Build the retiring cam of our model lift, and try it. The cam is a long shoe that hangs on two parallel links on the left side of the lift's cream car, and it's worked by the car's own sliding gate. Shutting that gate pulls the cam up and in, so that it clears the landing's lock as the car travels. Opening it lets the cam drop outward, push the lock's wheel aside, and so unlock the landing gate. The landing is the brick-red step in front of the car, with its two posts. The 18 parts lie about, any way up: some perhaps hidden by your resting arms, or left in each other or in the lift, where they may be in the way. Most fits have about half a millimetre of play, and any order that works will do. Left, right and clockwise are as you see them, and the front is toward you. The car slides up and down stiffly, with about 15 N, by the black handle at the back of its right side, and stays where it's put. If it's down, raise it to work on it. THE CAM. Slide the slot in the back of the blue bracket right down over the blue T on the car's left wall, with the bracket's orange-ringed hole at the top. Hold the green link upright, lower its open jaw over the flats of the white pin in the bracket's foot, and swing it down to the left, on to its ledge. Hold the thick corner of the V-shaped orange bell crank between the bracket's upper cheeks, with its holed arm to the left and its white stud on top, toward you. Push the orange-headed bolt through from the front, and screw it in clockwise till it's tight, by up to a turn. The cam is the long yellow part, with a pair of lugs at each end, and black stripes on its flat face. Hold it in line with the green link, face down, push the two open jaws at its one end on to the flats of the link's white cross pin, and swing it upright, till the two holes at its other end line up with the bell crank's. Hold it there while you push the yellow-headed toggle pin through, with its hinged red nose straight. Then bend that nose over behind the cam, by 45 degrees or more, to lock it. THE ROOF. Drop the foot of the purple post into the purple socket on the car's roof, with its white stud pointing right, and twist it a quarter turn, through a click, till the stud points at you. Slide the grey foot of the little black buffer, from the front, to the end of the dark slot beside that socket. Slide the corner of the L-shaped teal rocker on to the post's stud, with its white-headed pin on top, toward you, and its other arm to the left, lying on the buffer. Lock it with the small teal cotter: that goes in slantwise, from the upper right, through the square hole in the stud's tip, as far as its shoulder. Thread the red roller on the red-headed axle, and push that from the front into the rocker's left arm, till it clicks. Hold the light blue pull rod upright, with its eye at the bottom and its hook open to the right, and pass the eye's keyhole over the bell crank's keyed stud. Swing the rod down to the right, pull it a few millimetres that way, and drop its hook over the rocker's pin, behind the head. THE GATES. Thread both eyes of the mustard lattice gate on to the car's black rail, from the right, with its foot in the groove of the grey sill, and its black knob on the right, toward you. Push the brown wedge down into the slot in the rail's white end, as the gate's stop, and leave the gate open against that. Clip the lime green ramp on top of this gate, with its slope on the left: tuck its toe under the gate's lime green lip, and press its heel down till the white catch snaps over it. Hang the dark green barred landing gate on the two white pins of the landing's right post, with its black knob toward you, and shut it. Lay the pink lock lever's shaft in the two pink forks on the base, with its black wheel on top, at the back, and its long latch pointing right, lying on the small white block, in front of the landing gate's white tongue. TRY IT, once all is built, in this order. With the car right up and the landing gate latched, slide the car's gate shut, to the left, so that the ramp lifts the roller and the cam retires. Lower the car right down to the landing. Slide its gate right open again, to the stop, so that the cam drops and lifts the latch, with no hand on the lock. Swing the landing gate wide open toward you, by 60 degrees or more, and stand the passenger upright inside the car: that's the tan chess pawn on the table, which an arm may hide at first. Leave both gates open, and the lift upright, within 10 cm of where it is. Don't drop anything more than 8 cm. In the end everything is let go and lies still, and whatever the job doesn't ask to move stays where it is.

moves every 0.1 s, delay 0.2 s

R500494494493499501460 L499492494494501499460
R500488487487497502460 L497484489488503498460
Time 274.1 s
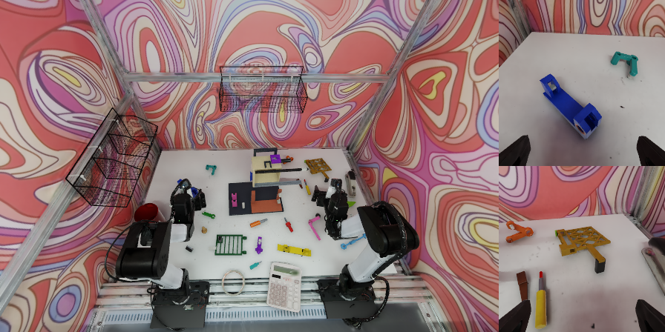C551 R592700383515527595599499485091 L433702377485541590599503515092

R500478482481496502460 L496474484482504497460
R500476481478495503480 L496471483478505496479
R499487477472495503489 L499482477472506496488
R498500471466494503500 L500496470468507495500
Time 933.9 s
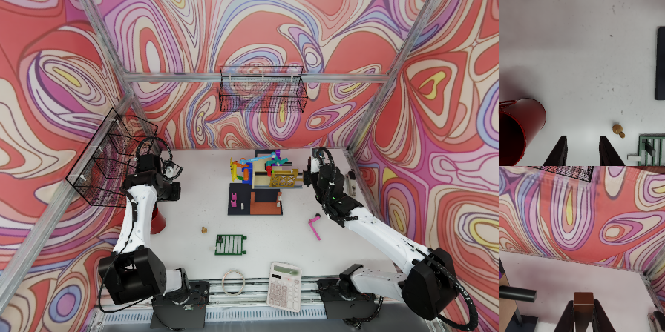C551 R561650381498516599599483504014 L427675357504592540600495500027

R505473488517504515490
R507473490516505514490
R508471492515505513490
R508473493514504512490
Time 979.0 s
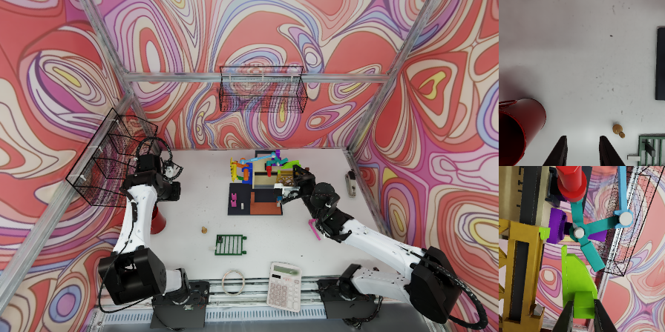C551 R544650372475503597480402498017 L427675357504592540600495500027

R502512498497501498490
R501509499
R500505499
R499503499
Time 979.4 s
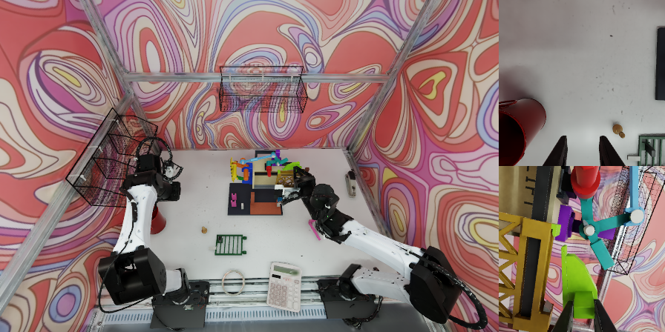C551 R545653372477505597479402500017 L427675357504592540600495500027

R499503499
R499502499
hold
hold
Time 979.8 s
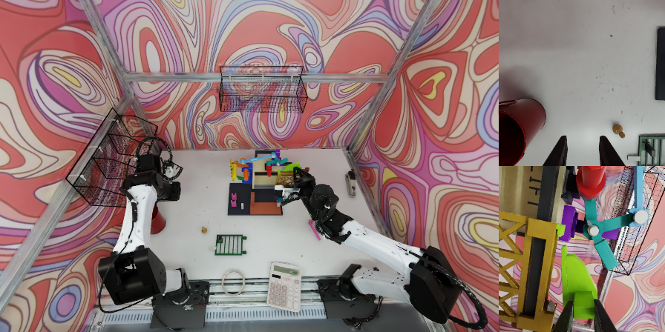C551 R545653372477506597478402501017 L427675357504592540600495500027

hold
hold
hold
hold
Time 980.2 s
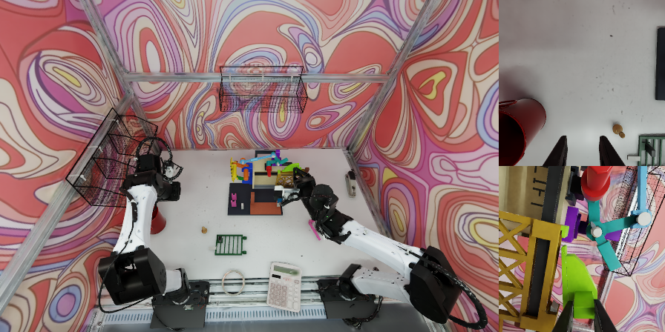C551 R545654372477507597478403501017 L427675357504592540600495500027

R500499500501500501509
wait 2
R500498500
R500497500
R500497500
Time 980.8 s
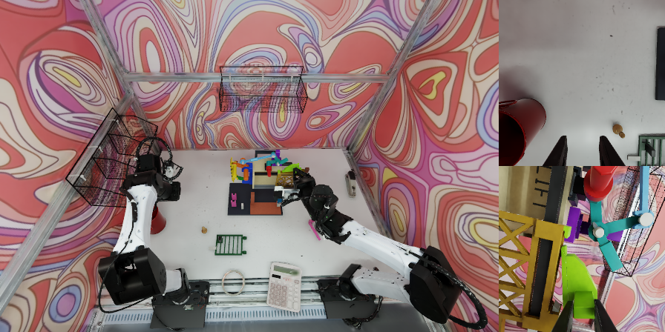C551 R545654372477507597477403502017 L427675357504592540600495500027

R500498500
hold
hold
hold
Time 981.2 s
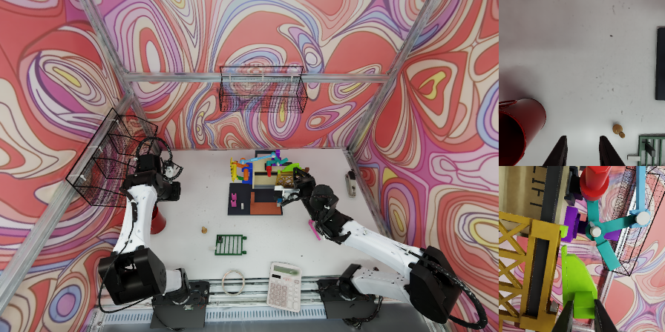C551 R545654372477506597478402501017 L427675357504592540600495500027

hold
R499500500
R498500500499498500500
R498500500
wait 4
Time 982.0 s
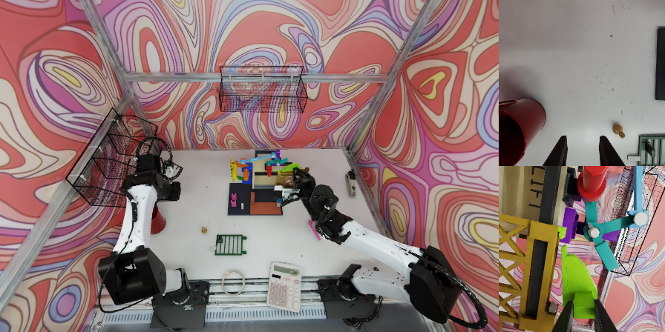C551 R545653372476505597479402500017 L427675357504592540600495500027

hold
hold
R500498500
R500497500
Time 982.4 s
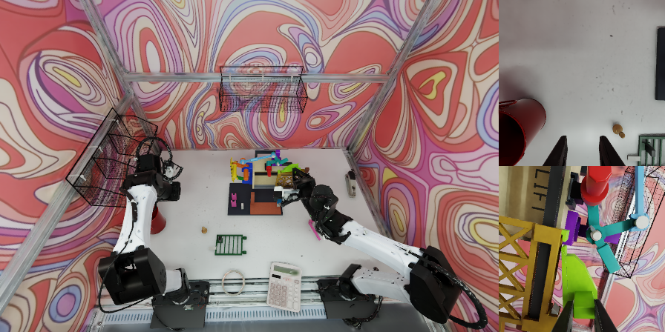C551 R544654371475507597478402501017 L427675357504592540600495500027

R500497500
R500497500
R501499501
R502501502499499500500
R501501502
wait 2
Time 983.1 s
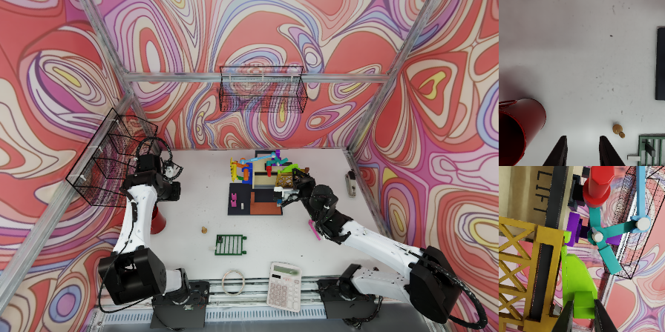C551 R544655371474507596478402501017 L427675357504592540600495500027

hold
R502500501499501501500
R503500501499502502500
R503500501
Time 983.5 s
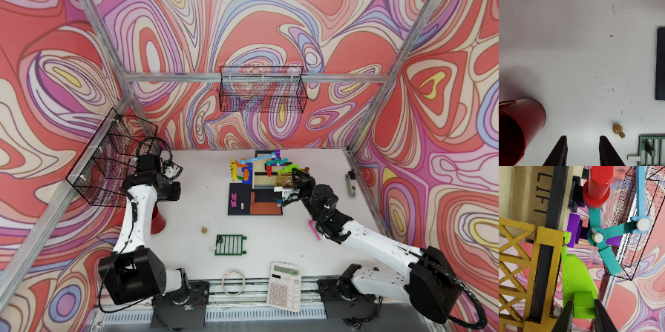C551 R544655372473508596479402502017 L427675357504592540600495500027

R503500501
R502500500
hold
hold
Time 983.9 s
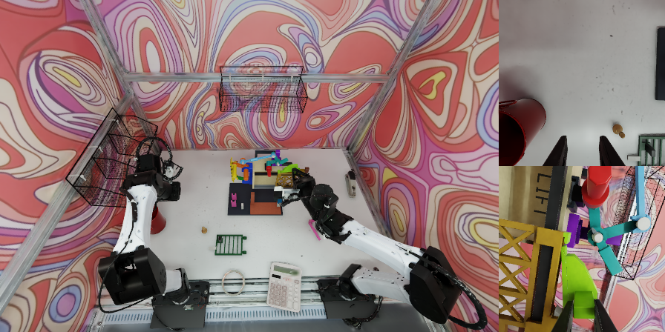C551 R544655372473508596480402503017 L427675357504592540600495500027

hold
hold
hold
hold
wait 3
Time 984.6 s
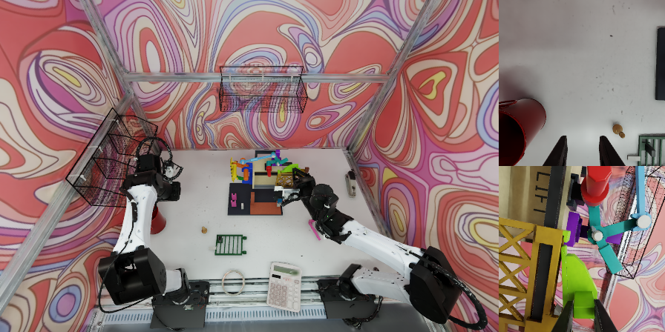C551 R545655372474508596480402503017 L427675357504592540600495500027

hold
hold
hold
R499503500499499499500
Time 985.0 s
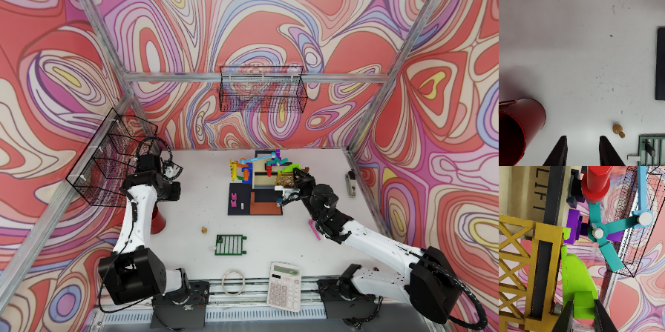C551 R545654372475508597480402503017 L427675357504592540600495500027

R499505500499499498500
R499505500
R498505500
R498505500
R498505500
R498505500
R498505500
R499505500
R499504500
R499504500
R499504500
R499504500
R499504500
R499504500
R498502500
R497499499500500499500
R496497499501501498500
R497495500
R497495500
R497496500
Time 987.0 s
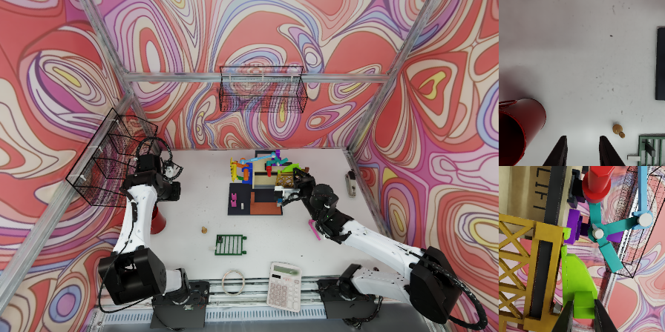C551 R545654372475508597478402502017 L427675357504592540600495500027

R498496500
R498496500
R498496500
R498496500
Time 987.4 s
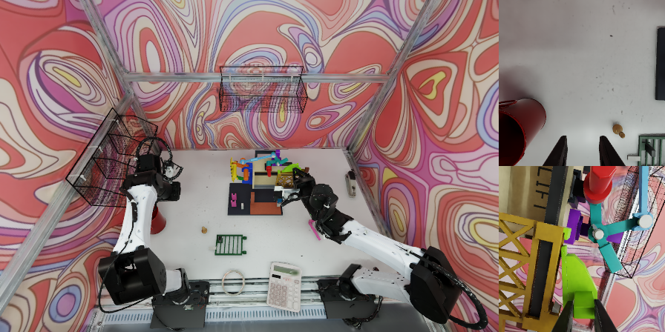C551 R545654372476508597477403502017 L427675357504592540600495500027

R498496501
R498496501
R499496501
R500497500
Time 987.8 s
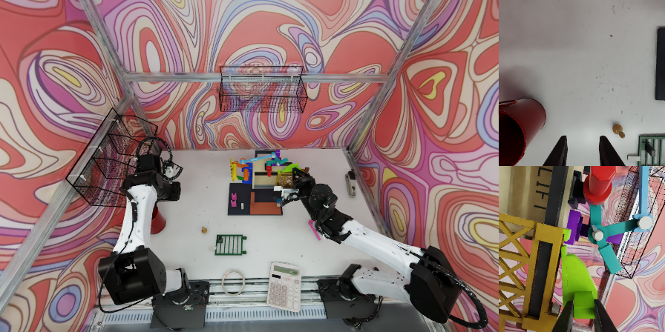C551 R544654372476509597477403503017 L427675357504592540600495500027

R500497500
R500497500
R500497500
R500497500
R500497500
R500497500
R500497500
R500497500
R500500500
R501503500499500500500
R501504500
R501504500
R501504500
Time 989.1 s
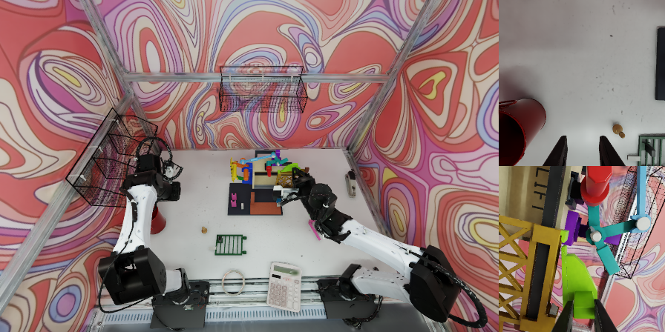C551 R544654372476508597477403502017 L427675357504592540600495500027

R501504500
R501504500
R501504500
R501504500
R501504500
R500503500
R500503500
R501502500
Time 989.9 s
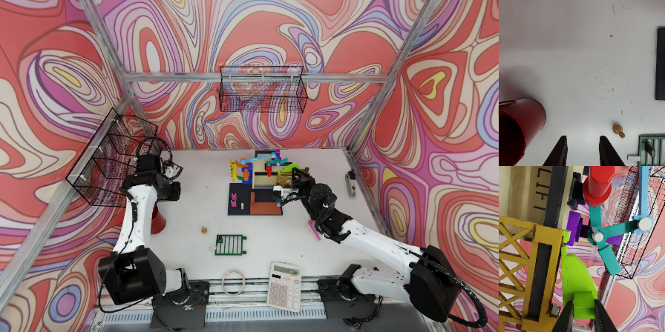C551 R544654372476509597477403503017 L427675357504592540600495500027

R500502500
R500502500
R500502499
R501502500
R500502500
R500502500
R500502499
R502503499501500500500
R504504498503499501500
R505504498503499501500
R504503498
R500504499
R496504499
R495505499
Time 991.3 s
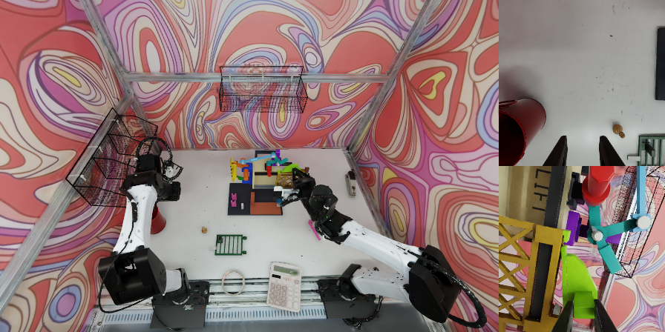C551 R544654372475506597479402501017 L427675357504592540600495500027

R496505500
R499504498
R501504496
R501504495
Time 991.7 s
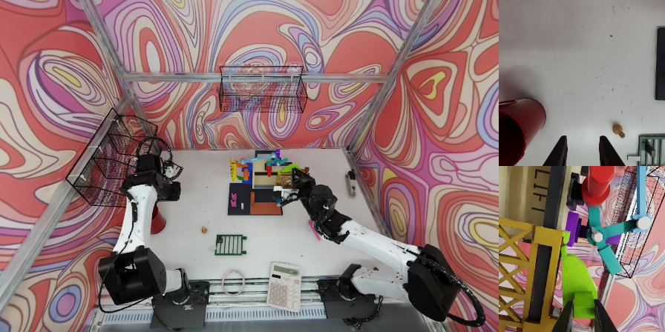C551 R544654372475506597479402501017 L427675357504592540600495500027

R501504494
R502504497
R502504501
R502503502
R501503502
R500503503
R500503500
R499503498
R499504498
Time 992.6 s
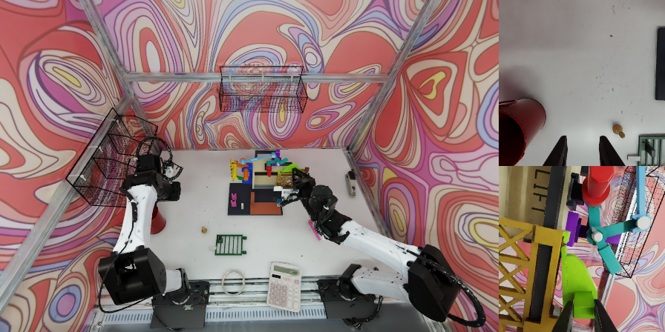C551 R544655372475506597479402501017 L427675357504592540600495500027

R500503498
R501503499
R501504499
R501503499
R501504499
R501503499
R501503499
R501503499
R501503499
R501503500
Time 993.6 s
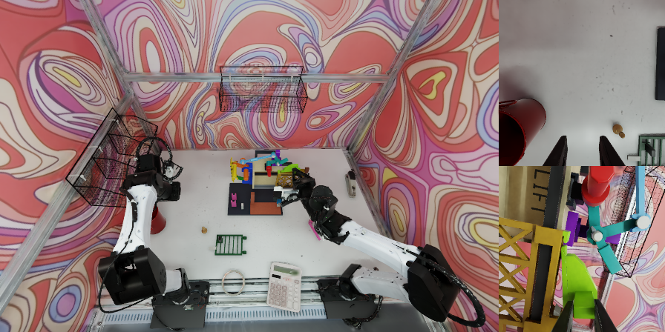C551 R544655372475505597480402500017 L427675357504592540600495500027

R501503500
R500503500
R500503500
R500503500
R500503500499501501500
R501503500
R500503500
R500503500
R500503500
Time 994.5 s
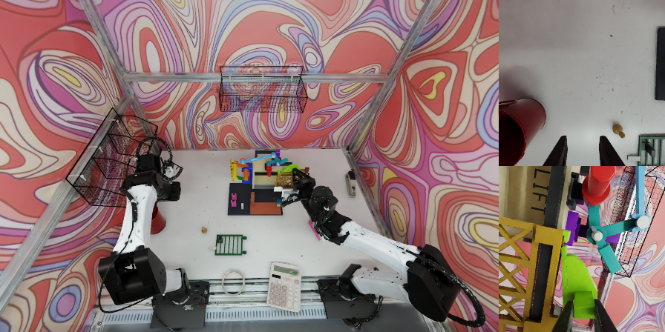C551 R544655372475505597479402499017 L427675357504592540600495500027

R500502500
R500502500
R500502500
R500502500
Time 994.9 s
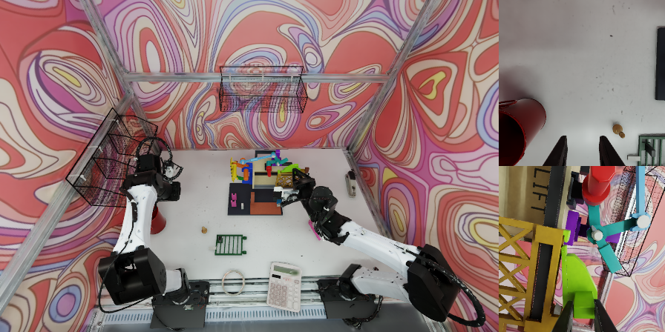C551 R544655371476505597480402500017 L427675357504592540600495500027

R500502500
R500502500
hold
hold
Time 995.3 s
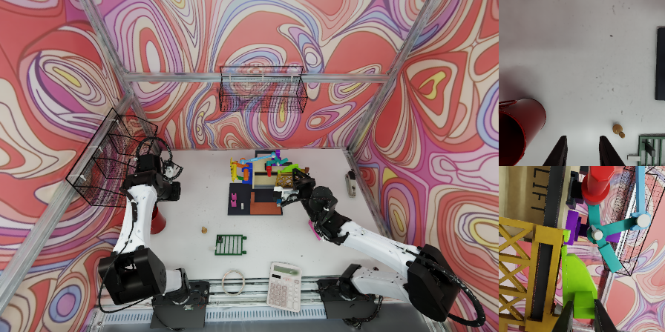C551 R544655371476505597480402500017 L427675357504592540600495500027

hold
R500502500499499498500
R500503500499499497500
R500503500499499497500
R500503500499499497500
R499503500499499497500
R499503500499499497500
R499503500
R499503500
R499503500
R499502500
hold
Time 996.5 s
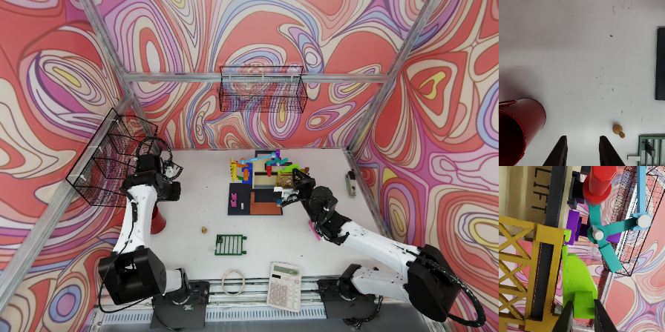C551 R544655371476505597479402500017 L427675357504592540600495500027

R499500500
R500498501498499499500
R500497501
R499496501497498499500
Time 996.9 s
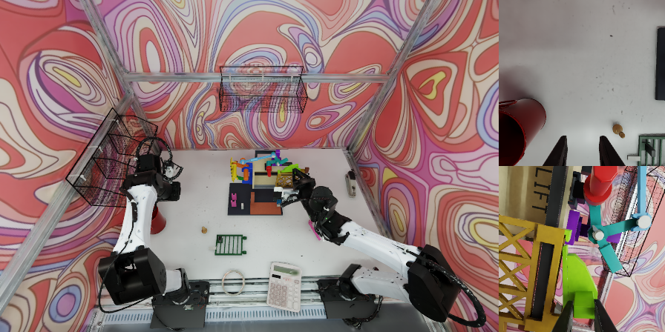C551 R544655371476506597478402500017 L427675357504592540600495500027

R500498500
R500498500
hold
R500496500
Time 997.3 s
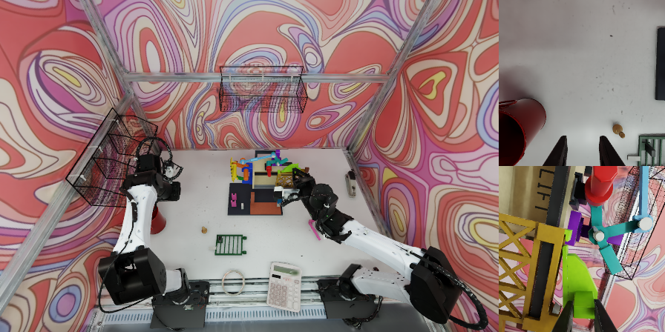C551 R544655371474510596476403504017 L427675357504592540600495500027

R500496500
R500496500
R500496500
R500496500
R500496500
R500496500
R500496500
R500496500
R500496500
R498498500502501502500
R495499500502501502500
R494500500502502502500
R493501501502503503500
R493501501502502503500
R495501501502501503500
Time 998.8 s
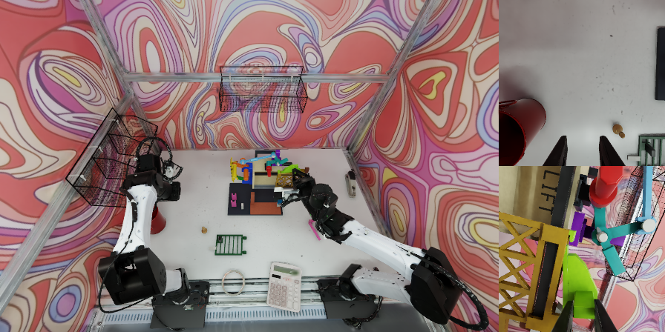C551 R544655371476510596476403504017 L427675357504592540600495500027

R496501501
R496501501
R496501501
R496500501
R497501501
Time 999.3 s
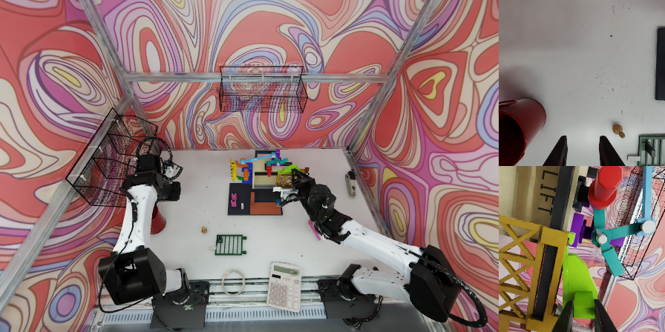C551 R544655371476509597476403503017 L427675357504592540600495500027

hold
hold
hold
hold
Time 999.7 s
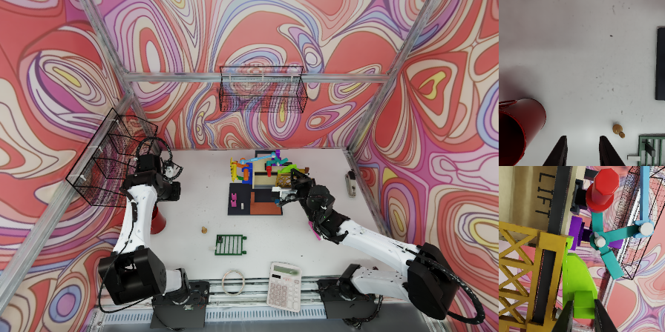C551 R543655372476507597478402502017 L427675357504592540600495500027

hold
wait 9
R501502500500502503500
R502504499502503506500
R503506499502503510500
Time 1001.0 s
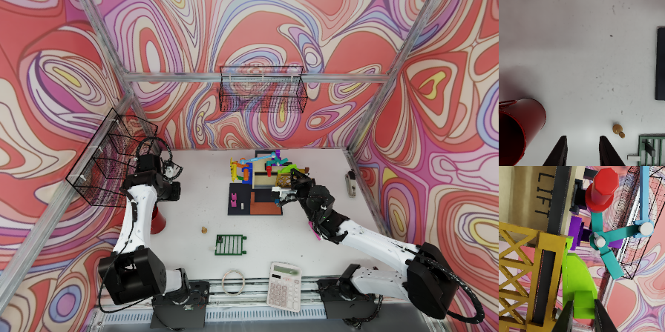C551 R543655372476507597479402502017 L427675357504592540600495500027

R504506499501502512500
R504507500500501513500
R505508500499501515500
R505507500499501511500
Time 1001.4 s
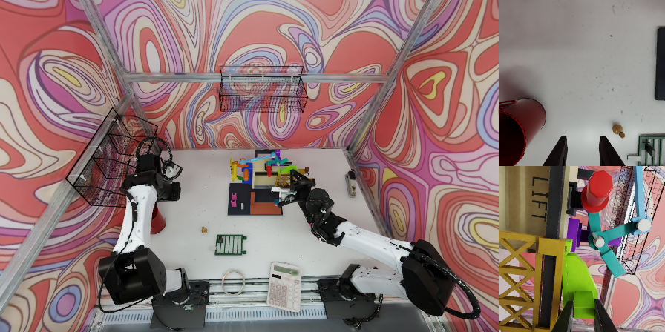C551 R543657371477502597489401500017 L427675357504592540600495500027

R505505500498501507500
R504503500499501503500
R504503500
R504503500
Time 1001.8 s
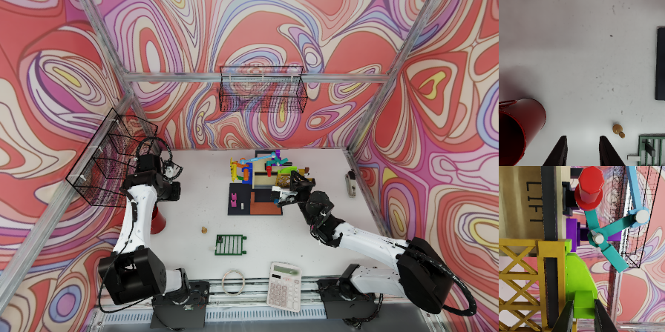C551 R543658371477500597498400500017 L427675357504592540600495500027

R504503500
R503503500
R502503500
R502503500
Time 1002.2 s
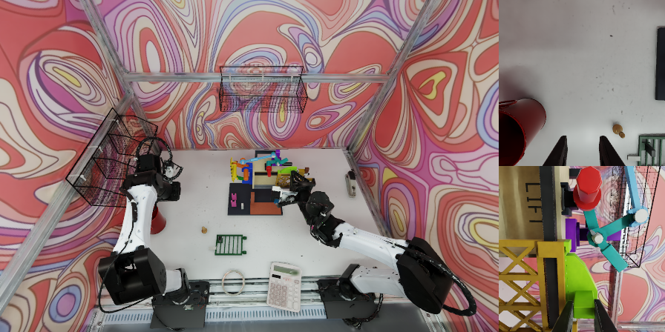C551 R543658371477500597499400500017 L427675357504592540600495500027

R502503500
R502503500
R501503500
R501503500
R501503500
R501503500
R501503500
R501503500
R500501500497500499500
R500498500496501498500
